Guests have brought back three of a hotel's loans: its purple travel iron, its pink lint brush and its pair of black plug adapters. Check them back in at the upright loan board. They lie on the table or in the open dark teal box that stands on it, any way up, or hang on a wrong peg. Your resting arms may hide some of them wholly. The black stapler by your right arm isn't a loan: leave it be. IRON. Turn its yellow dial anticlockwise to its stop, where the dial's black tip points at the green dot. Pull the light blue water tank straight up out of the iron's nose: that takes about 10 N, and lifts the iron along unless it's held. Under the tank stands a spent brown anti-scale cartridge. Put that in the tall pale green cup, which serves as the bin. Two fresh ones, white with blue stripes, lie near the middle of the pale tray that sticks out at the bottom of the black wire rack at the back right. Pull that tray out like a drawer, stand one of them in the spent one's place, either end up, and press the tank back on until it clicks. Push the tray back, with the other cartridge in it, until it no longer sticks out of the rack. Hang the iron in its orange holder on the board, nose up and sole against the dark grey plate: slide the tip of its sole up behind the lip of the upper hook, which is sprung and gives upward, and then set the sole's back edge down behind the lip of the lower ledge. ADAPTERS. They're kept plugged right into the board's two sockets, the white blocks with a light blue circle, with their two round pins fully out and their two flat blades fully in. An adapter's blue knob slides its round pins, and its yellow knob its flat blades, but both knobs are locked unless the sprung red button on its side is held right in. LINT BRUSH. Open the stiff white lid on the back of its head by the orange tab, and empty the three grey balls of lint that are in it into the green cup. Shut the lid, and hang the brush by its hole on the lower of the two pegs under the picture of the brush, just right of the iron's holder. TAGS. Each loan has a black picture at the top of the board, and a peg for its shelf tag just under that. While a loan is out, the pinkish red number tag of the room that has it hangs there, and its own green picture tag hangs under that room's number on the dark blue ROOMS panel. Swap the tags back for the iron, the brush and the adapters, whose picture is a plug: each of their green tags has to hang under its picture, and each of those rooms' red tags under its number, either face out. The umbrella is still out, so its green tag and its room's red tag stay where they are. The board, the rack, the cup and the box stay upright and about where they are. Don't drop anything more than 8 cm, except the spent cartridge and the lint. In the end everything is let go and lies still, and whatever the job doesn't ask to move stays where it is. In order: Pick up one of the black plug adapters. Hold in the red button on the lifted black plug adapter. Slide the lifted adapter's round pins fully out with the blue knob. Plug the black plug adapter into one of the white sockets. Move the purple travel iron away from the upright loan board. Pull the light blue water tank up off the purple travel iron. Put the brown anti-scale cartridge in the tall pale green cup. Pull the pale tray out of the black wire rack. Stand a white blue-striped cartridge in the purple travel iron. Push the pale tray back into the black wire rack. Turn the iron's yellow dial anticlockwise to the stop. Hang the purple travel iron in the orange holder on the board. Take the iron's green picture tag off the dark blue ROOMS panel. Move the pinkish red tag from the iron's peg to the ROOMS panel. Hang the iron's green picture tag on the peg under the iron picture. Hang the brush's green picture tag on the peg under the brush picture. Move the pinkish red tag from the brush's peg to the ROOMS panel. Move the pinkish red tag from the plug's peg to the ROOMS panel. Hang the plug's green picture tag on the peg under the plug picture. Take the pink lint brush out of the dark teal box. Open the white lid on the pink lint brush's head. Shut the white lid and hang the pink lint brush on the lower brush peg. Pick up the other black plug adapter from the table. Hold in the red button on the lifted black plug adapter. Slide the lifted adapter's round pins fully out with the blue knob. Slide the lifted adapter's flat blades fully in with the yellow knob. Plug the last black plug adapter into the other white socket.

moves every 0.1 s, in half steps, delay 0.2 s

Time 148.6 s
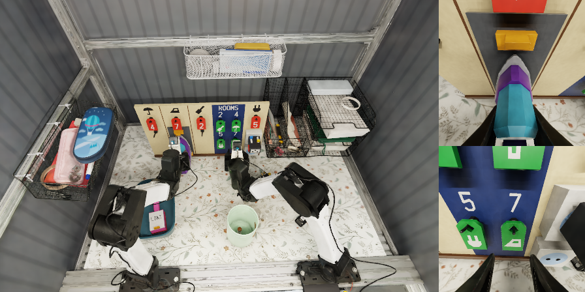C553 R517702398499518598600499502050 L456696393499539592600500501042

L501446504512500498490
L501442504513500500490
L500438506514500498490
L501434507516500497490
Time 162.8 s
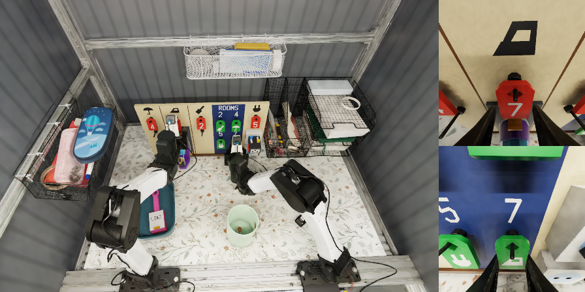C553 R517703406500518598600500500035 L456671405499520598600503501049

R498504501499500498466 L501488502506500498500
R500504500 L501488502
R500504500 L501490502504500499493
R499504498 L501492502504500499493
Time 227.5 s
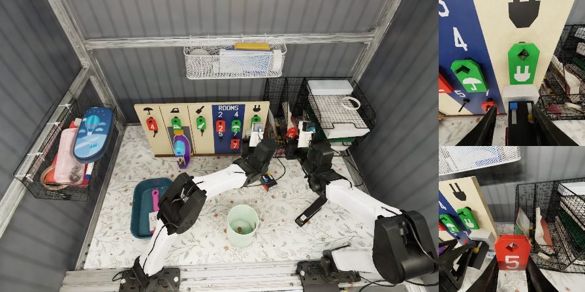C553 R566668387480523595598514517035 L529675392499530595600503500049

R409538433488528492490 L346556421442490494500
R402536437488530489490 L354564414441492495500
R392538469490530488490 L358566408441494495500
R384542499494528487490 L359562405441496495500
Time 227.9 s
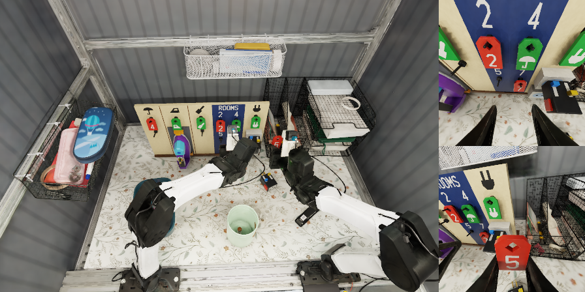C553 R546671376483526595598513514035 L506679383496552585600498506049

R385552535498526488490 L360560404441496495500
R390564549501522489490 L360560404441496495500
R400574567502520490490 L363560401441498495500
R402576576506516492490 L365562397440500494500
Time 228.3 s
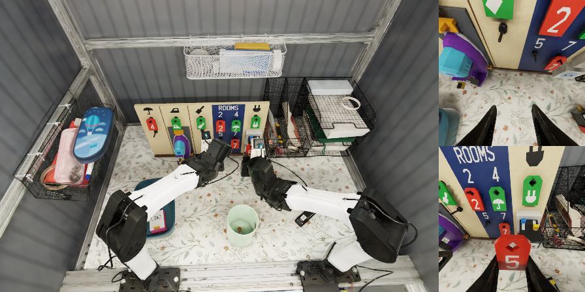C553 R523680377490532594599506508035 L483686373494572569599497511049

R409578578506512495490 L367560396441502495496
R414582575505510493490 L369558396441504495500
R437566559505508493490 L374558395441504495500
R453550543503508495490 L375556393441506495500
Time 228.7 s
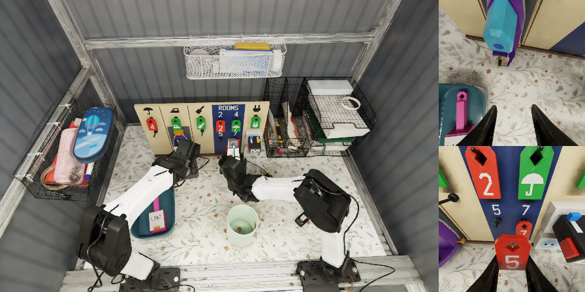C553 R507694389496531595600502504035 L460694364494587549598496518047

R478530521503506495490 L379554401444504495500
R488514510502504496490 L383552408449502496500
R497512503502504496490 L416560432462502496500
R498514501500504494490 L449572452472502498500
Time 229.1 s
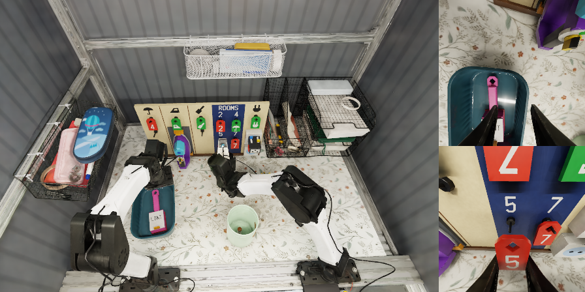C553 R502699394497530595600501502035 L437700355495596528597498525047

R498514501500504494490 L485574460478504495500
R498514501500504494490 L503566466482504497500
R498516501 L505542472487502498500
R500514500 L503524476492500499500
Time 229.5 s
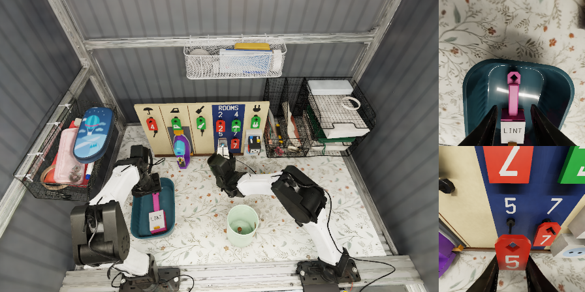C553 R502699395498529596600501501035 L430710351495599517597500526047

R500508500 L503512476494500500500
L503510476493500498500
L504510473492500499500
L504508471492500499500
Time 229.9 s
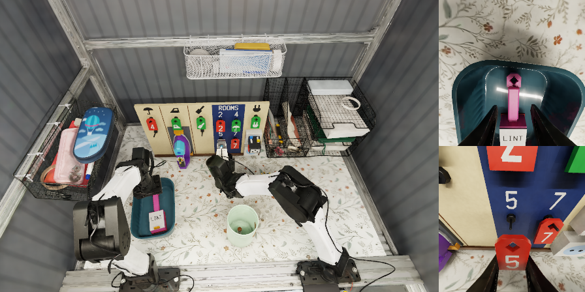C553 R502701395500530596600499500035 L430712351495598517597500526047

L504506473492500499500
L502502480494500500500
L501496489
L502494493
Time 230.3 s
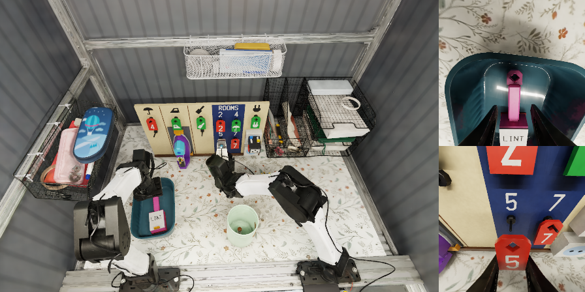C553 R502701395500529596600499500035 L430714349496599514597501526046

L500494494
hold
hold
hold
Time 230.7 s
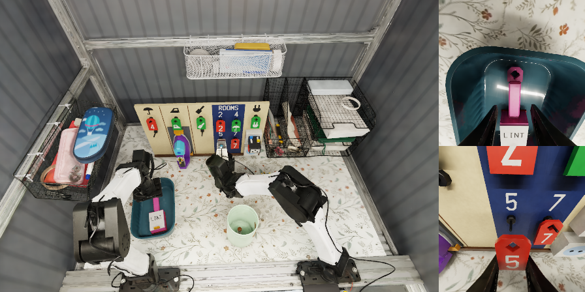C553 R501701395500529596600499500035 L430713348496599514597501525046

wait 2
R498502504
R498504510
R497506515
R500510521
R503510521
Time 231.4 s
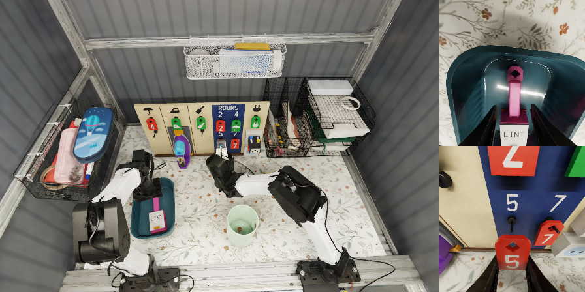C553 R501700395500529596600500500035 L430713348496599514597501525046

R503508521
R504506517
R506504513
R505506509
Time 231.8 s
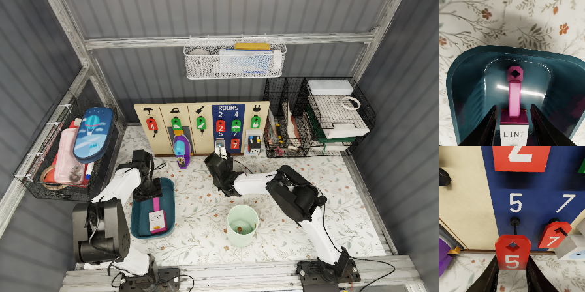C553 R500701397500529596600499500035 L430713348496599514597501525046

R504506507
R504506507
R504506507
R504506505
R503504503
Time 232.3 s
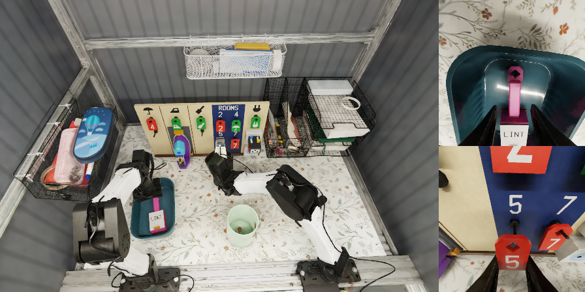C553 R500701398500529596600499501035 L430713348496599514597501525046

hold
hold
hold
R501502504
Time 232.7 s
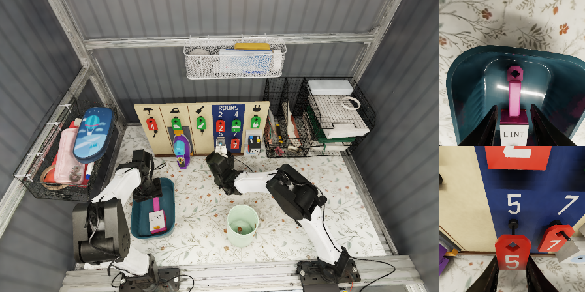C553 R501702398499529596600499501035 L430713348496599514597501525046

R501504510
R500504516
R501504520
R501502520
R503502519
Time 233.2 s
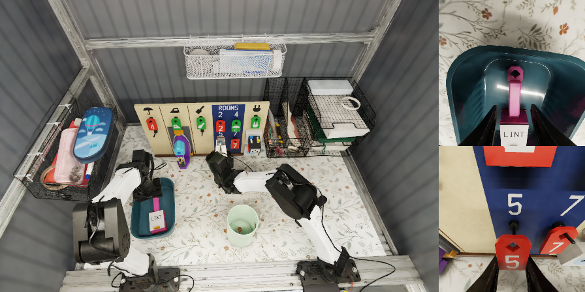C553 R500702400499529596600499501035 L430713348496599514597501525046

R502502512
R501504504
hold
hold
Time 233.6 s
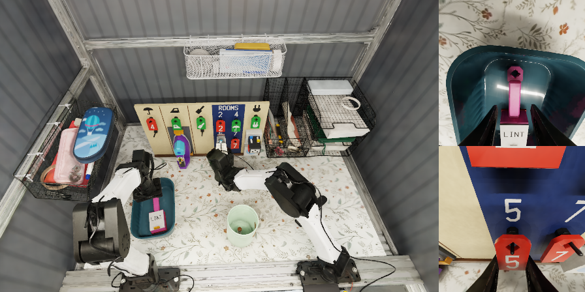C553 R501702403499529596600500501035 L430713348496599514597501525046

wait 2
R500502506 L499516511503502500500
R499502511 L498532523508504501500
R500504513 L499554524506506500500
R502508512 L500570518
R502506506 L500564513497504500500
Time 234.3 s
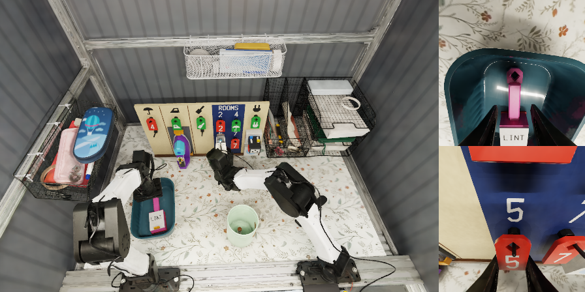C553 R500703404499529596600499501035 L430715349496599516597500525046

R501504504 L501548507
L501528507500502500488
L501518504500502500488
R501498502498500501516 L501514502497502500486
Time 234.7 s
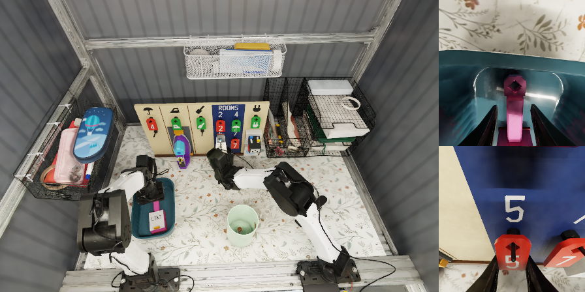C553 R501704405499530595600499501035 L430723349496599515597501524041

R501500502500500500516 L500514500497502500492
R501500502500500500514 L502514499
L502514499
L502514499
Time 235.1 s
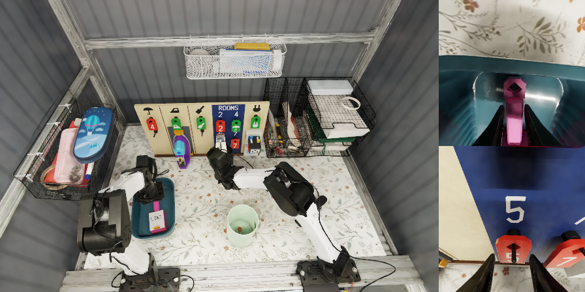C553 R501704405499530595600499501049 L430723350496599515597501523028

L502512499
R500498500 L502508499497500500472
R502498499 L500504500499500498473
R500490484501500502500 L499502496497500500479
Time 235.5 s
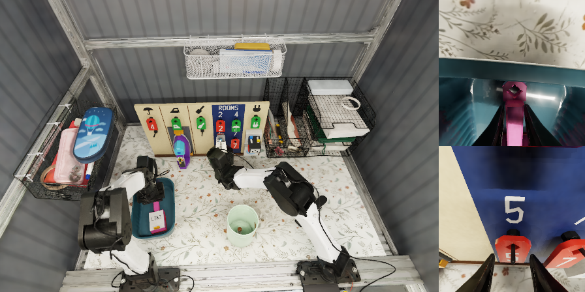C553 R501704405499530595600499501049 L430724350496599514597501523022

R497484469503498503500 L501502492496500498479
R491462440504482502500 L503486485493500498479
R488434415508466504500 L502468477489500499490
R490382417521442503500 L503434479490498498490
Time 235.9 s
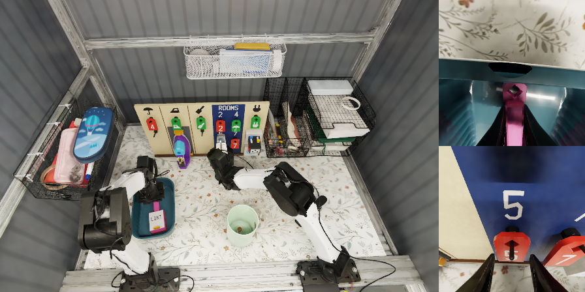C553 R502707402499532595600496502049 L430724350496599514597501523022

R491342434531422505500 L503400485493498498490
R509326440539416503500 L508374504506490495490
R525326437547416500500 L515364508511482491490
R531332419553418494500 L542360506523464478490
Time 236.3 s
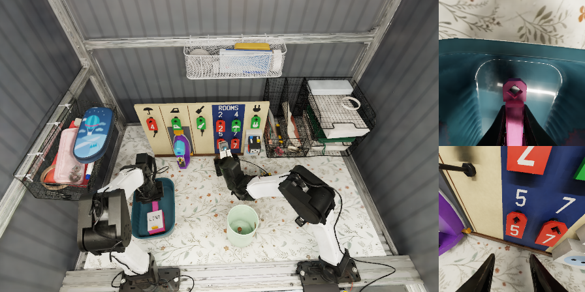C553 R504695390471528591594493532049 L430715349497599511597501523022

R525336400559420492500 L569358507532450467490
R520340381566424491495 L589350506543440461490
R518346369572428492495 L594342512550434457490
R516362355580434492500 L588336517553430455490
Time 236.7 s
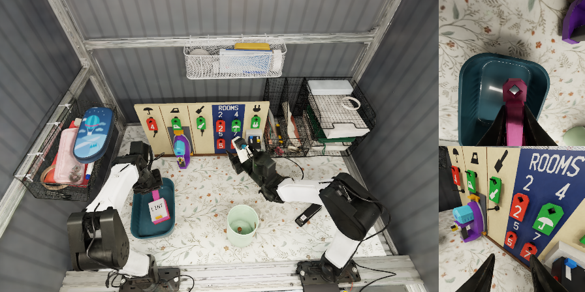C553 R514673379442510580578479559047 L438696351503597526591487538022

R515376345584440491500 L582334522555428453490
R508402333589448493500 L577332526558428454490
R501418328590454494500 L573328530562426455490
R491450329584462497500 L571328528562430455490
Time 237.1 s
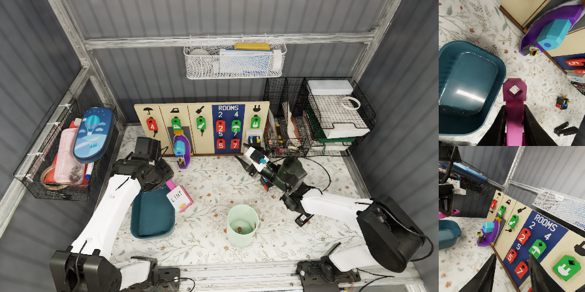C553 R517655359421487560558452566045 L454675352511586550574460554022

R482476331578466496500 L567326527563434454490
R468486373558474498500 L551352523554448462490
R457484418538484499500 L534378518544462468490
R455472462523492502500 L511412517532474478490
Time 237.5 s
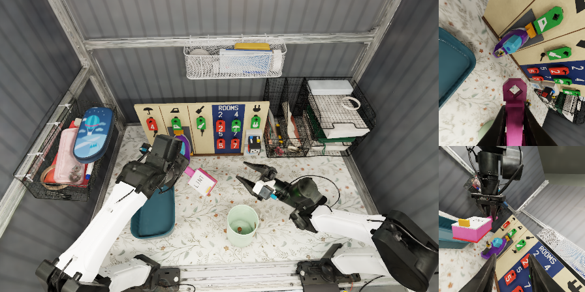C553 R514653336410474536542429556045 L470657353510571570554437556022

R456474488511496504500 L500434516524484485490
R476474502507500505500 L496446514519488489490
R491482502 L499450511517492489490
R502486499 L500450513517492489490
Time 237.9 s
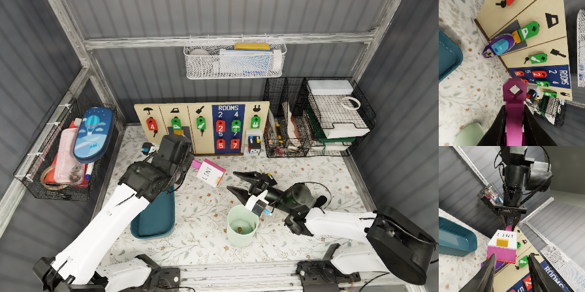C553 R506651332408472528539424552045 L471652354508566575547432556022

R503488497 L502450512517494489490
R503488497 L501448510517494489490
R503488497 L501454510515494490490
R503488497 L500466506512496492490
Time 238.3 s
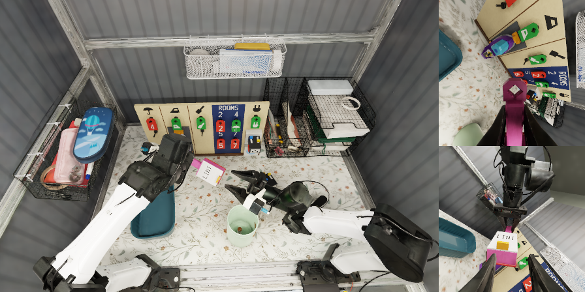C553 R506651332408472528539424552045 L471650355507565576545430555022

R503490497 L498482501507498496490
R503492497 L499492498
R502492496 L497496497
R503494497
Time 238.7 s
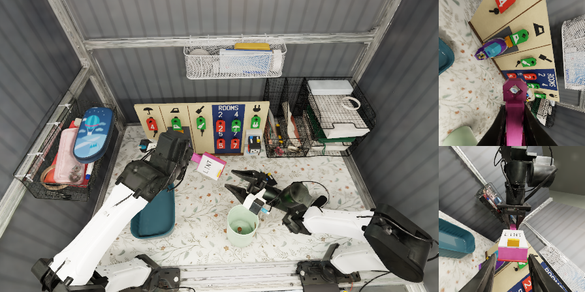C553 R506650332409471529540424551045 L471646356508560579542426552022

R502496499
L500504500
L500504500
L500504500
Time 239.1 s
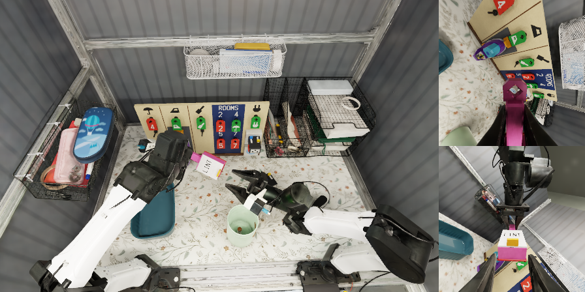C553 R506649331409470528541424551045 L471646356508560580542425552022

L500504500
L500504500
L500504500
L500504500
R497502505496502501500 L500504500
R492502509 L500504500
R476498515 L500504500
R460498521 L502504499
R453500522 L502504499
R454500520 L502504499
